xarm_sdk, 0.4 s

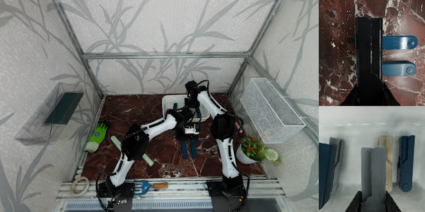R 516 -165 107, 31 0 -95, -1 -100 0, 30. L 277 -92 89, -2 -33 -95, -100 0 2, 31. Camera -121 61 882, 64 0 -77, -1 -100 -1
right.set_servo_cartesian([516.1, -165.3, 107.4, -179.9, -18.3, -0.5])
right.set_gripper_position(272)
left.set_servo_cartesian([276.8, -92.0, 88.9, 178.8, -19.1, -89.3])
left.set_gripper_position(279)

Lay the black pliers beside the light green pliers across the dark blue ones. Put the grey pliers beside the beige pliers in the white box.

right.set_servo_cartesian([515.8, -165.3, 112.0, -179.8, -18.8, -0.6])
right.set_gripper_position(243)
left.set_servo_cartesian([278.1, -104.1, 66.2, 179.0, -19.0, -89.2])
left.set_gripper_position(250)
